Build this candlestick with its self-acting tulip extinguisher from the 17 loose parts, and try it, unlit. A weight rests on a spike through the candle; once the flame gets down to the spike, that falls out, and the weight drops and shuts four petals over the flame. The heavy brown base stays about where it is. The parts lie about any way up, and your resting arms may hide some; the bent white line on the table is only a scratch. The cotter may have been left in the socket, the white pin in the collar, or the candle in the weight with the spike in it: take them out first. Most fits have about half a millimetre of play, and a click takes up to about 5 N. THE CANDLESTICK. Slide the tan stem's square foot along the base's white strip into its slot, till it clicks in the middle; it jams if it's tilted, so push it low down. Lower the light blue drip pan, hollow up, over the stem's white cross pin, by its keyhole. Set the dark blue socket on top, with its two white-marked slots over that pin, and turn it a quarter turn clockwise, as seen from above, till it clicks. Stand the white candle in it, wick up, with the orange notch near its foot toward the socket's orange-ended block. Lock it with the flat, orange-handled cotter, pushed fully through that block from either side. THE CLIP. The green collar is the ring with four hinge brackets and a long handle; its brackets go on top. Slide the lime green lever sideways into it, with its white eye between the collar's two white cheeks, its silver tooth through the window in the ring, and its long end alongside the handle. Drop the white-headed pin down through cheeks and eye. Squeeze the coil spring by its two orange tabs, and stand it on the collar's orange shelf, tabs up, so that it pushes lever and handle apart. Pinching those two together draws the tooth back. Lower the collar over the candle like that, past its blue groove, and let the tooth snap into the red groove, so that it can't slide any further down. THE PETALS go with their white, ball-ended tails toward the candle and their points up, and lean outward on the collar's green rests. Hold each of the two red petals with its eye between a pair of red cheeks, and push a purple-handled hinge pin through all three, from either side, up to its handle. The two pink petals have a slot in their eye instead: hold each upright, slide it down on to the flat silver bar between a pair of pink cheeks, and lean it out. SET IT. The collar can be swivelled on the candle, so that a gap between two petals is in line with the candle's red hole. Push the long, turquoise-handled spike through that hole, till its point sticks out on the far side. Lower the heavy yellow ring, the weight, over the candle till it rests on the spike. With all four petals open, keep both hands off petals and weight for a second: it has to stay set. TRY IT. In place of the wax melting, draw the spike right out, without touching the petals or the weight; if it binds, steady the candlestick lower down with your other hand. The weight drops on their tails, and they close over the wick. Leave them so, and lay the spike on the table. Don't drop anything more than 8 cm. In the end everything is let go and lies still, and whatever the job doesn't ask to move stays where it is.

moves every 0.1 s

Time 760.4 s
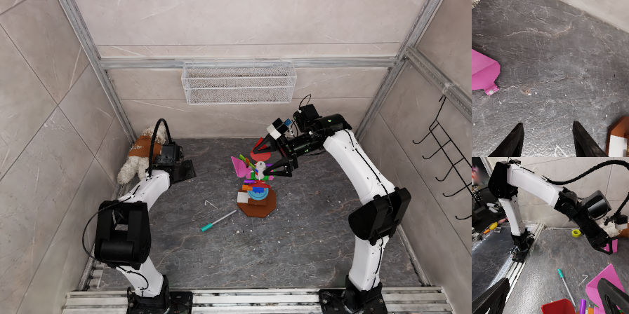C550 R518637363407525472476517596093 L452697398512579560594471520049

R500502501 L471523507485474508500
R500502501 L471524505485474509500
R500502501 L471525503485473509500
L470526502484473509500
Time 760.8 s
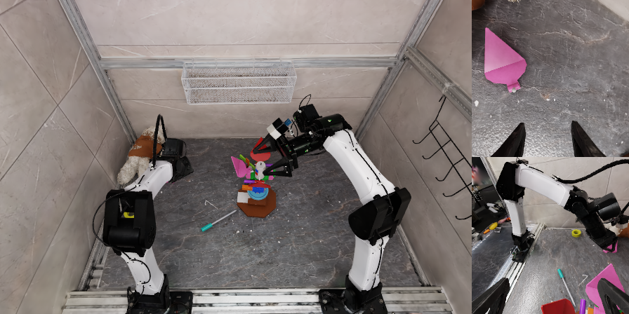C550 R518637363407525472476517596093 L445701401495586551587479544047

L470525501484473509500
L471525500484474509500
R500502501 L472524497485476509500
L475522495487480508500
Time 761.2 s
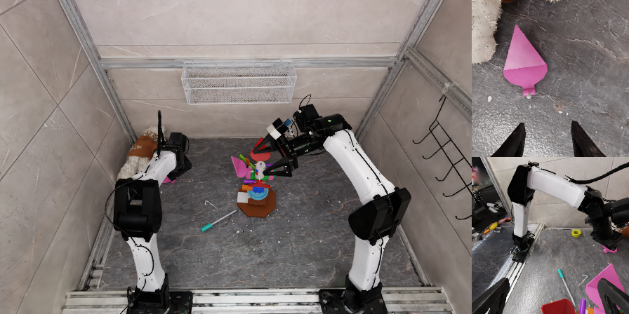C550 R518637363407525472476517596093 L439705403481591538576489564047

L479522493489485507500
L483521494491490507500
L485520496493493506500
L486520498494494506500
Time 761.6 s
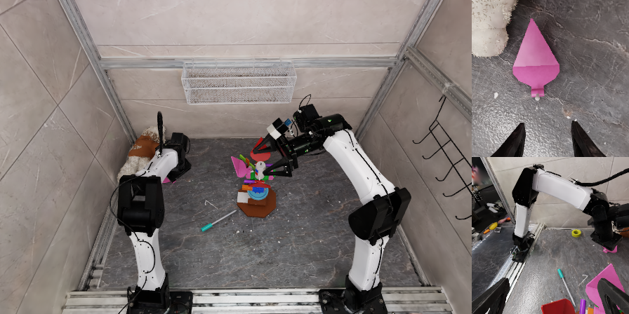C550 R518637363407525472476517596093 L437708402477592532571493570047

L486519499495495506500
L487519500495495506500
L488517501495496506500
L488514501496497505500
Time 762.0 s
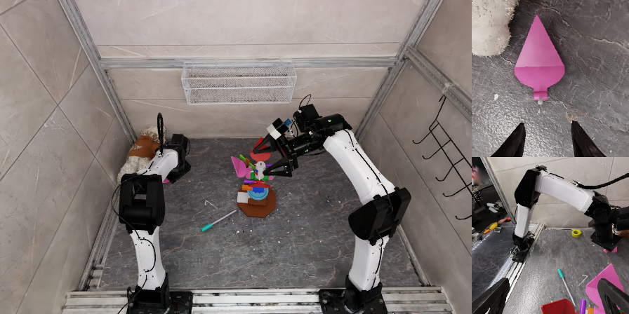C550 R518637363407525472476517596093 L436711402476592530569495572047

L489512500496497505500
L490510500497497505500
L491510500497498505500
L491510500497498505500
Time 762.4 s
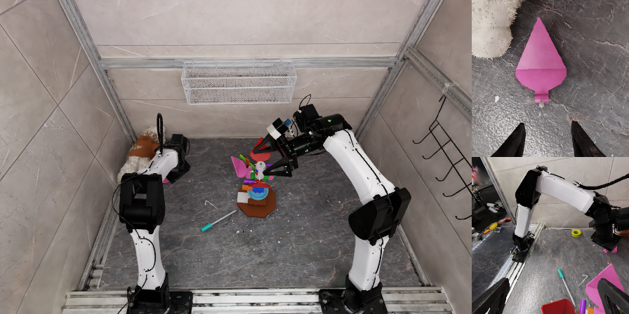C550 R518637363407525472476517596093 L435712402475592529568496573047

L492510499497498505500
L494506499497499503500
L496502499
L498499499
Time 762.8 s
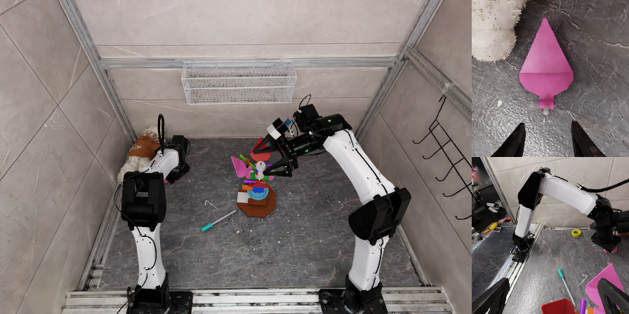C550 R518637363407525472476517596093 L434714402471592526568500574047

hold
hold
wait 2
L499508501
L497514502500499500500
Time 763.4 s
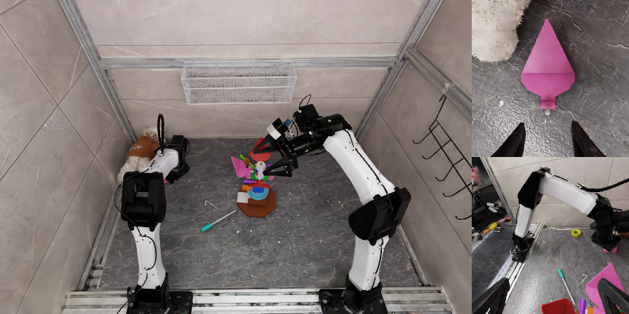C550 R518637363407525472476517596093 L433714402471592526567500574047

L495519503
L495522502
L496522501
L497519501
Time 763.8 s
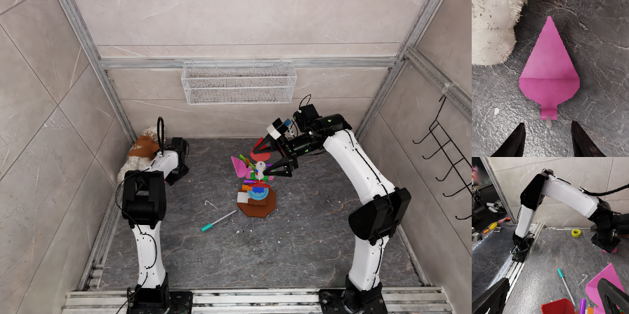C550 R518637363407525472476517596093 L432718403471592525566501575047

L499513501
L499513501
L499514501
L498516500
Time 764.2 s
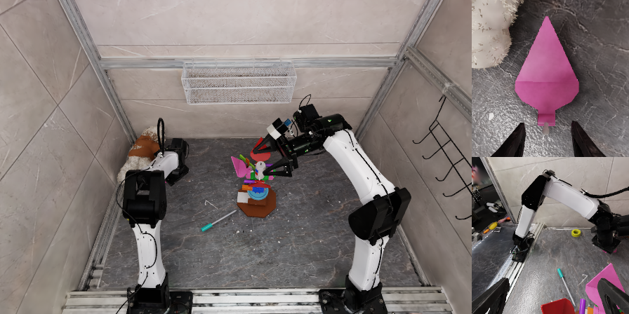C550 R518637363407525472476517596093 L432720404471592526566500575047

L498517499
L498514498
L499511499
L500509499
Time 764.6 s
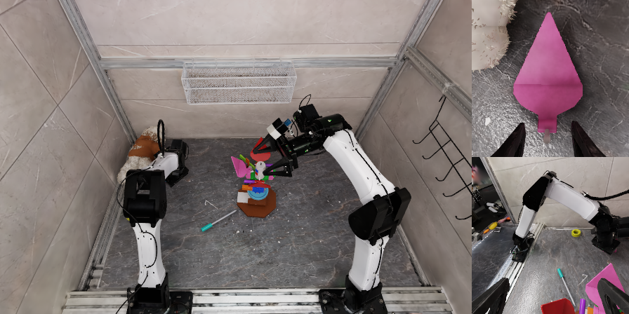C550 R518637363407525472476517596093 L431721404470592526566500575047

L500508498
L500508498
L500508498
L500507498
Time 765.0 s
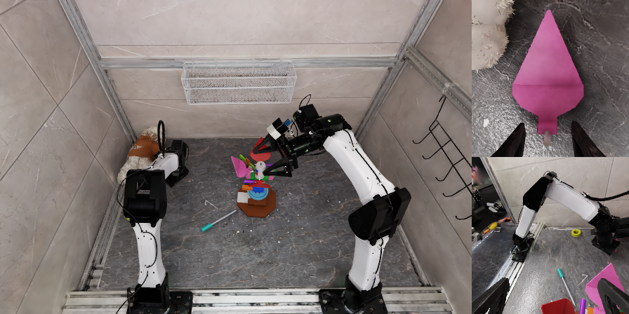C550 R518637363407525472476517596093 L431722404470592526566500575047

L500505498
L501502499
hold
hold
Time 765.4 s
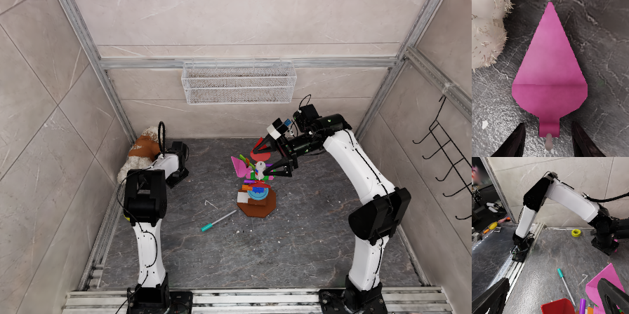C550 R518637363407525472476517596093 L431724403470592525566501575047

hold
hold
L501500500501500499461
L501500500501500499461
L501499500500500499481
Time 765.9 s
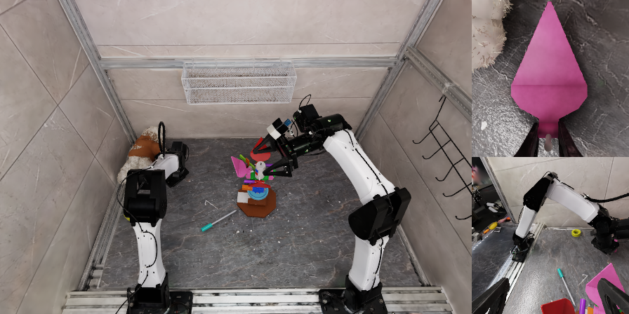C550 R518637363407525472476517596093 L431724404470592526567500575019

L501499500500500499489
L501499500500500499489
L501499500500500499489
R486503496 L502487499
R473506491 L503475499501501499490
R475501491 L511465494505508498490
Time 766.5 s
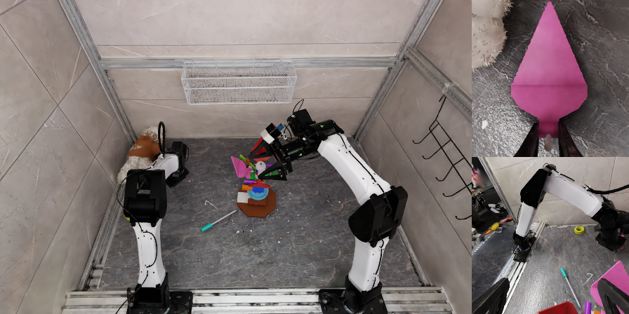C550 R514644362408526469475523594093 L431723403471592525567501574019

R485486493505500503500 L519455490511514496490
R498476499507502504500 L524450487516519495490
R504478499506502503500 L528450492520521495490
R504482498505502502500 L532454498522523494490
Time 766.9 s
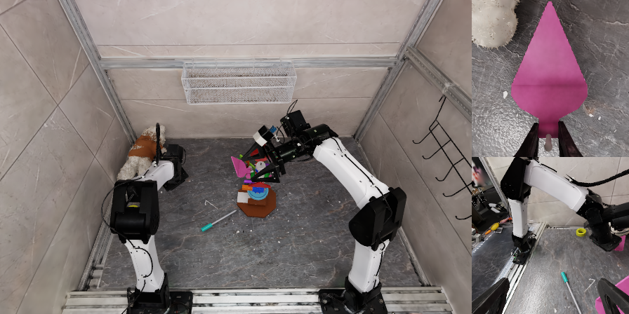C550 R510643361408525469474521594093 L436713395480591537577491563019

R504484497504501502500 L534458499522524494490
R504485498504501502500 L534459498522524494490
R504489498503501502500 L534456499523524494490
R502495500 L535454499523524494490
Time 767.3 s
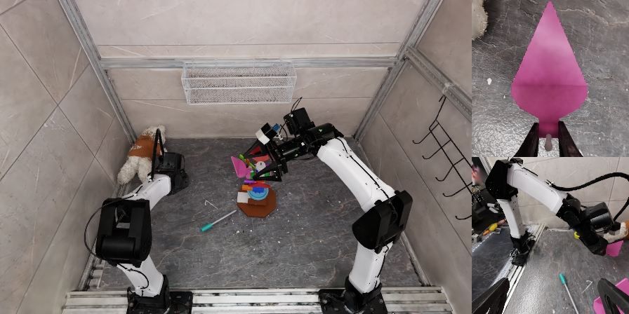C550 R511639360408525471475518595093 L443707390494586550586479546019

L536453498524525493490
R499503501 L536454496524525493490
R499504501 L536454494523525493490
R500504500 L536453494523525493490
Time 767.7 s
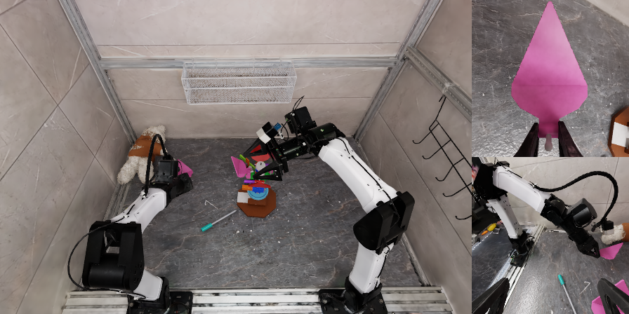C550 R511638360407524472475516596093 L451699385511577563592468523019

R500504500 L537452493524526493490
R500503500 L537453491524526493490
L538453490524526493490
L538452489524526493490
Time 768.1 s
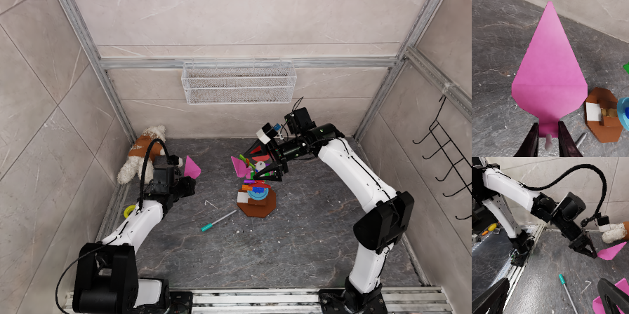C550 R511639360407525472475517595093 L461690380534563570591459493019

L538451488524526493490
L537451486524526493490
L537451484525526493490
L537452482525526493490
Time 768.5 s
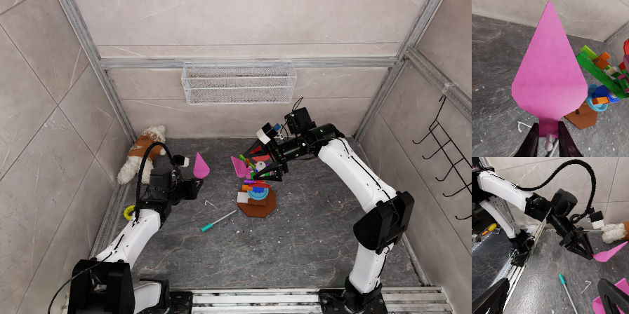C550 R511639360407525472475517595093 L470681376553549570584456468019

L538452481525526493490
L537451480525526493490
L536450479525526492490
L535450477525526492490
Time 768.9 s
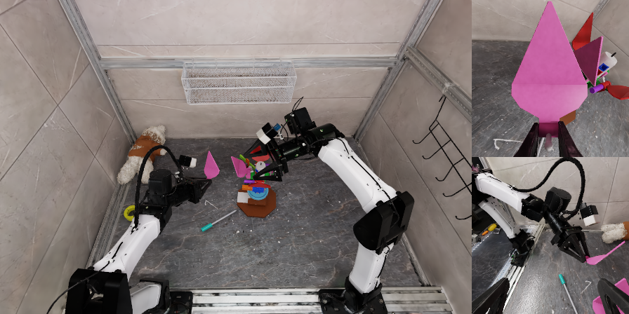C550 R511639360407525472475517595093 L479672371570534563571458444019

L535450476525527492490
L535451474525527493490
L533451473526526493490
L524460479521520494490
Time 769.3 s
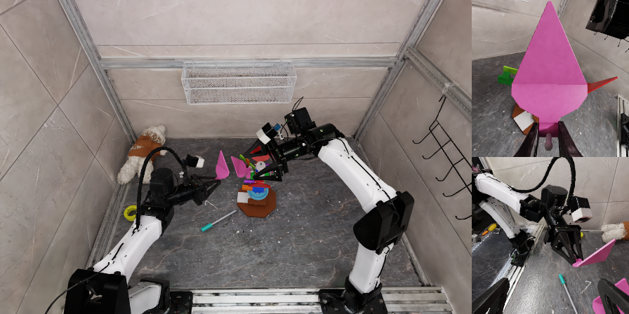C550 R511639360407525472475517595093 L489664365585520549553464424019

L522462481520518494490
L520465482519516495490
L520466482518516495490
L516472486515513496490
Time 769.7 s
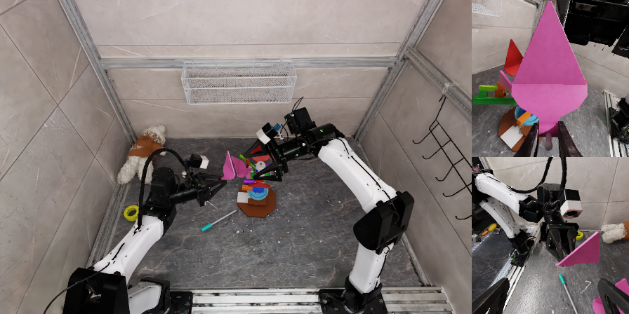C550 R511639360407525472475517595093 L494658361591511539541471414019

L513474488514511496490
L512474489513510496490
L512474489513510496490
L511475490512509497490
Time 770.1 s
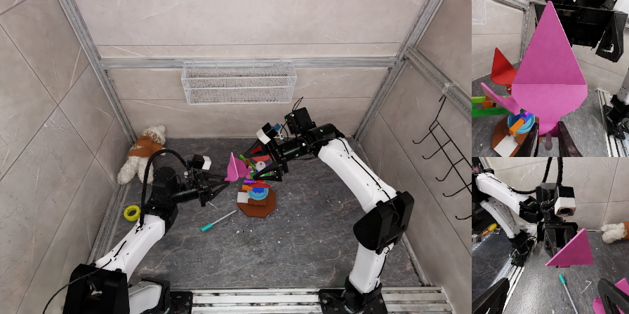C550 R511639360407525472475517595093 L496655359594507534534475410019

L510475491511509497490
L510475491511508497490
L510474492511508496490
L508475493511506497490
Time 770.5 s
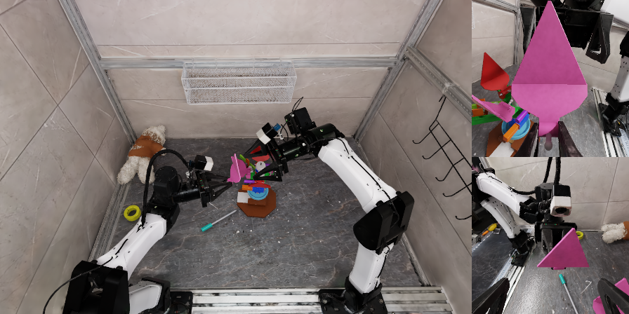C550 R511639360407525472475517595093 L498654357596505528528478407019

L506477495509505497490
L504478496508504497490
L504479496508503497490
L503480497507503498490
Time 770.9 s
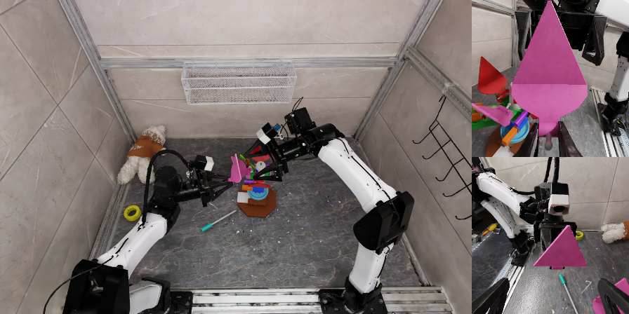C550 R511639360407525472475517595093 L499653357596504527527480406019

L503481497507503498490
L503484497506502498490
L502490497504501499490
L501496498
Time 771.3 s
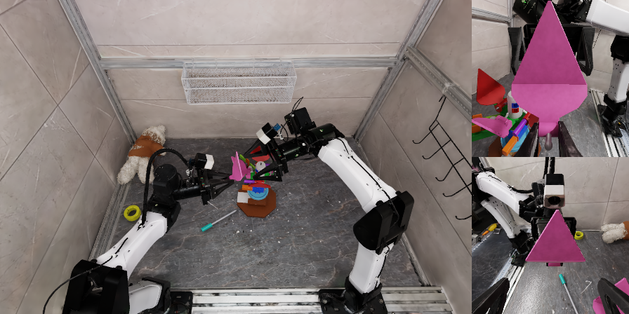C550 R511639360407525471475517595093 L500649356597501525524484404019

L500498499
L499498500
L499498500
L499498500
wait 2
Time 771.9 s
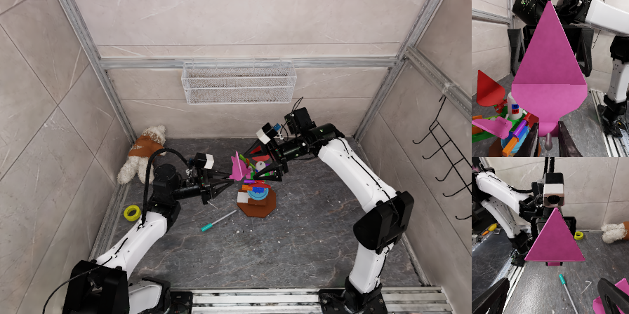C550 R511639360407524471475517595093 L500648356597501525524485404019

hold
hold
hold
hold
R491501499
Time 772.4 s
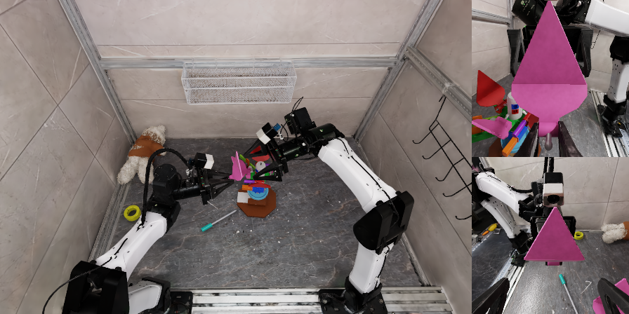C550 R511639360407524471475517595093 L500648356597501525524485404019

R484502497
R480502496
R484504495
R486503495
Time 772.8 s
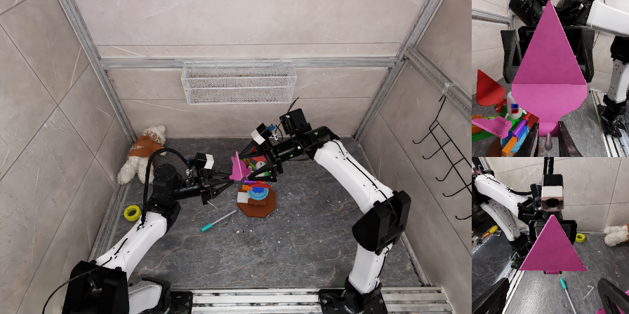C550 R507639360407523470474518595093 L500648356597501525524485404019

R488503497502502498500
R488503496502503498500
R490501496503502498500
R491500496503502499500
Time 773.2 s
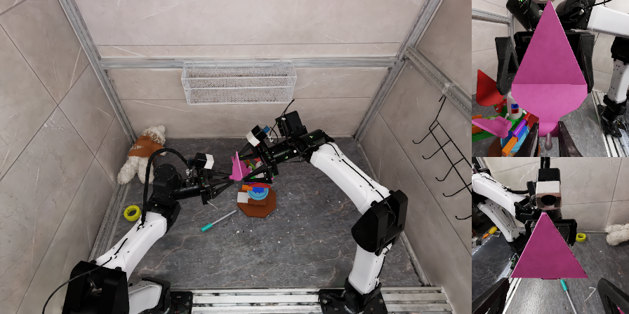C550 R504641360407523470474520595093 L500648356597501525524485404019

R492497495504502499500
R490498494504502499500
R491499494503502499500
R493498494503502499500
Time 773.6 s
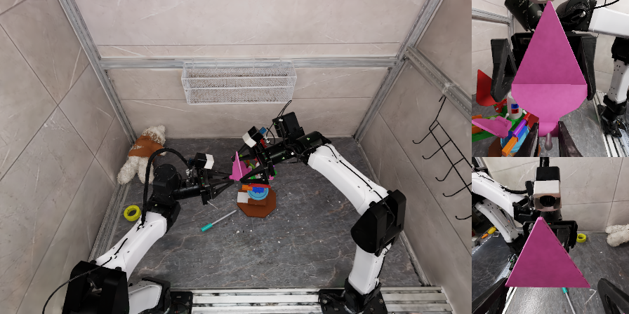C550 R502642359408524470474520595093 L500648356597501525524485404019

R497496495504502500500
R498495496504502500500
R499495495504502500500
R499494495504502499500
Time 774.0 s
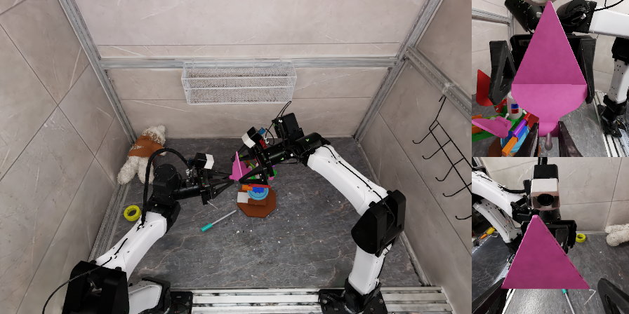C550 R501642359407524471475519595093 L500648356597501525524485404019

R499494495503501500500
R499495497
hold
R500502501
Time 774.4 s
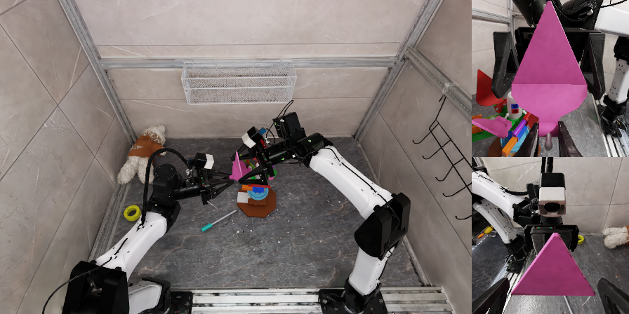C550 R501640358407524472476516596093 L500648356597501525524485404019

R500503500
R500502500
hold
hold
hold
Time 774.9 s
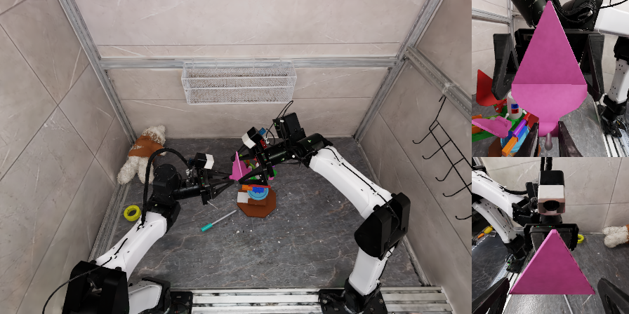C550 R501641358407525472476516596093 L500648356597501525524485404019

R500501500500500500468
R500501500500500500468
R500501500500500500482
R500501500500500499487
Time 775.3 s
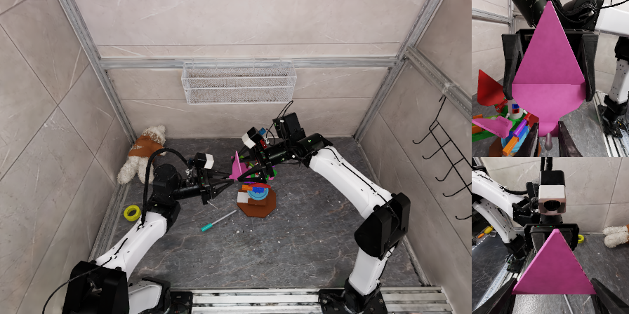C550 R501640358407524472476517596075 L500648356597501525525485404019

R500501500500500499487
R500501500500500500487
L501500499500501500516
L500500499500501500516
L500500499500501500512
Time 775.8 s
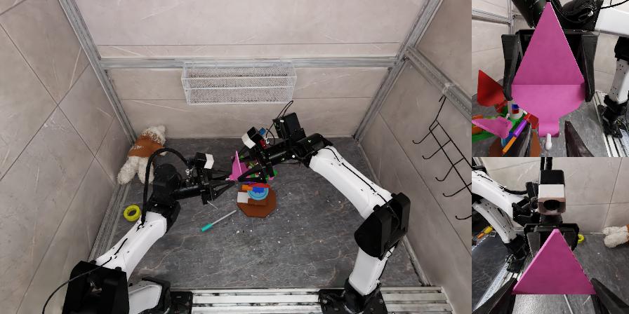C550 R501641358407525472476516596075 L500648356597501525525485404033

hold
hold
hold
hold
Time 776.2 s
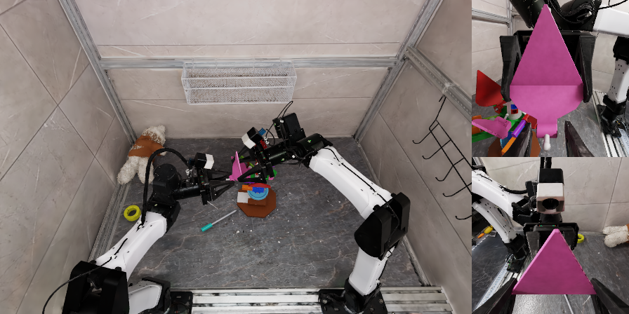C550 R501641358407525472476517596075 L500648356597501524524485404033

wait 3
L492501499
L484501498
L476502495
L472504491499500501500
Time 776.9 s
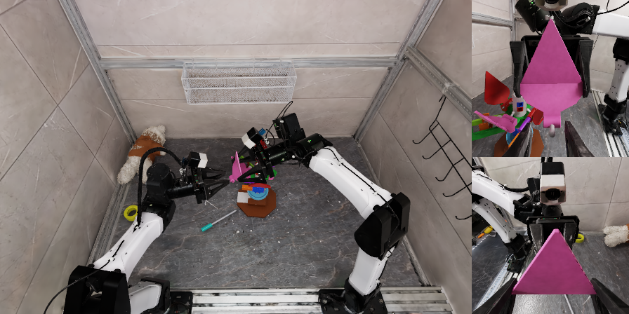C550 R501641358407525472476517596075 L494646356597500526525487404033

L495514491493503505505
L519525493488506509505
L529529496486507510500
R513501508502503497490 L533530503486505511506
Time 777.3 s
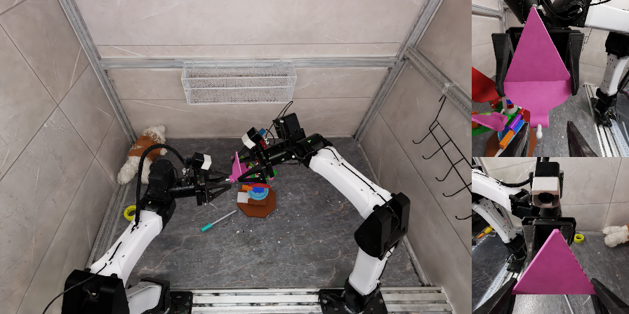C550 R501641358407525472476517596075 L498647353598505519519485403038

R526502515504506494490 L533534509485502512506
R532501517506506494490 L535534508485501513500
R535497517508505494490 L530532506486501512500
R537497518509505493490 L524530503488501511500
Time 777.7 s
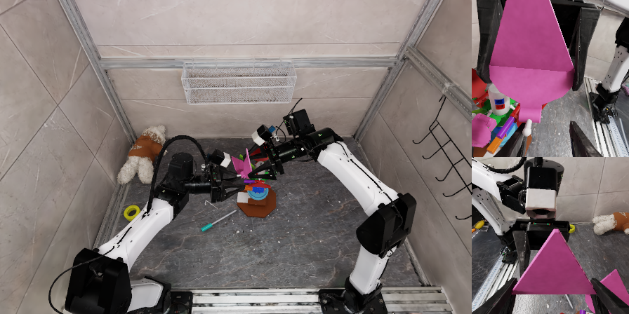C550 R510642363407532480484514598075 L509654356597518514518476405043

R540501521509507491490 L520527503489500509500
R532508518505506492490 L512521504492499507500
R532514517503506491490 L506515504495498505500
R534513518503506490490 L502511503497498504500
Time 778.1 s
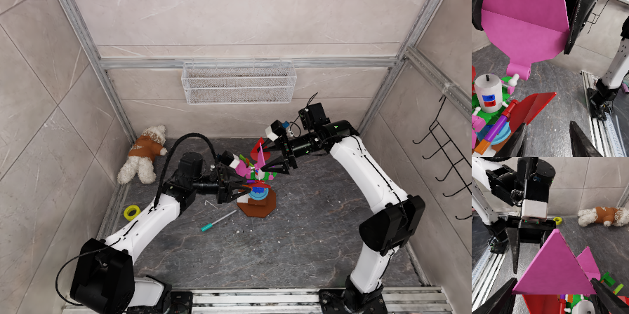C550 R521641369408539490492506599075 L512658356596523512519472406044

R539511522504507489490 L501509503497499503500
R532510519503506491490 L502508502498499502500
R532514517502506490490 L502508502498499502500
R533517518501506489490 L502508501
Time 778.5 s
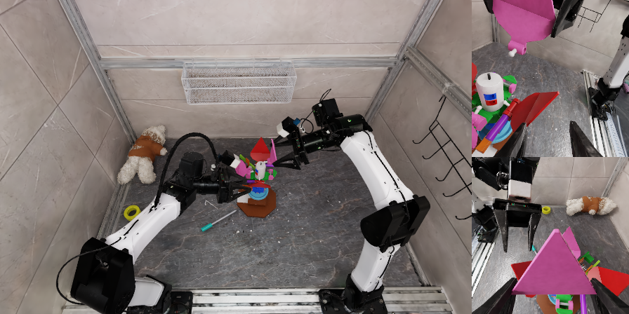C550 R531642374411546499500500600075 L513658356596525513520471406044

R538516522503507488490 L501506500
R527529521501508485490 L500504500
R512539514498507482490 L500503500
R501540508496505483490 L500502499
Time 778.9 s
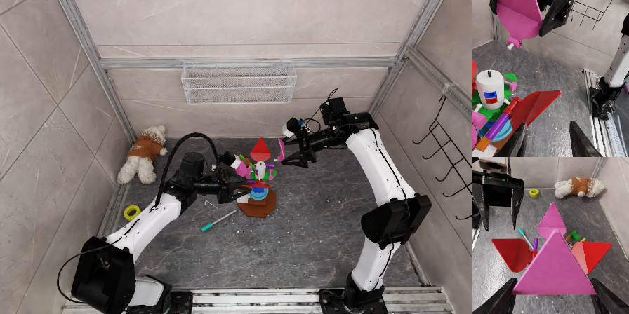C550 R538648380419558508507496600075 L513659357596526513520471407044

R493536506496503487490 L500502499
R492530506496503491490
R492528506495503493490
R493524505496503494490
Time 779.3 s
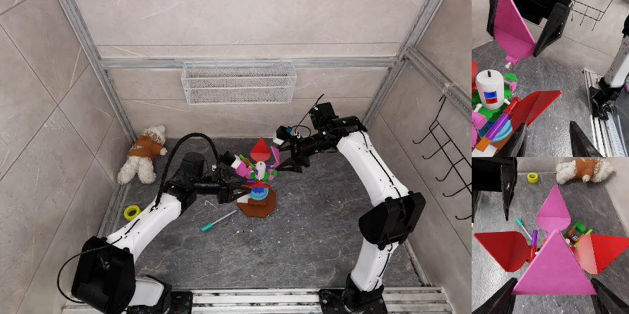C550 R535655379424565507507497600075 L513659357596526513520471407044

R493520505496503495490
R494519505496503496490
R495517505496503497490
R496517504496502497490
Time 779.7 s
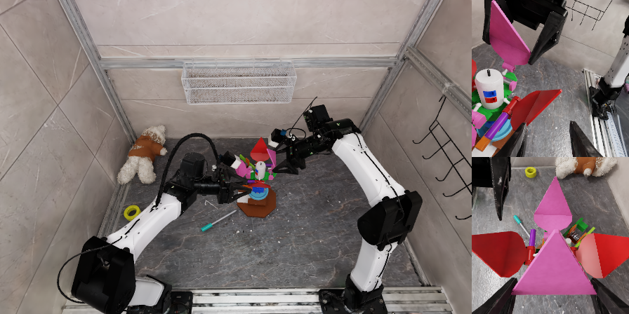C550 R533658380426567508508497600075 L513660356596526513520470407044

R495517503496502497490
R495515503497502497490
R497514503496502498490
R499510503497502498490
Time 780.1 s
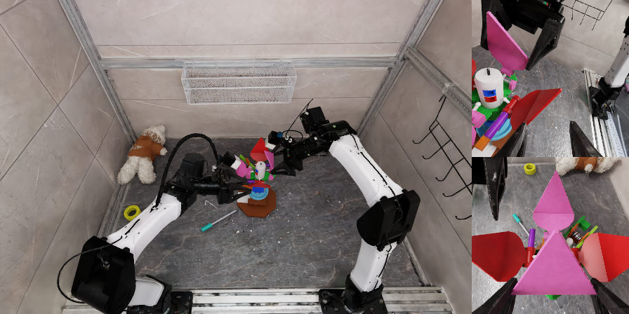C550 R532660380428569508509498600075 L513660356596526513520470407044

R500508503497501499490
R500508502497501499490
R500508502497501499490
R500508502497501499490
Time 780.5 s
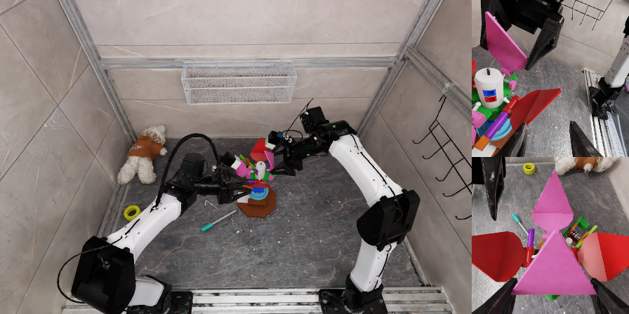C550 R532660380428569508509498600075 L513660356596526513520470407044

R500507502497501499490
R500505501
hold
hold
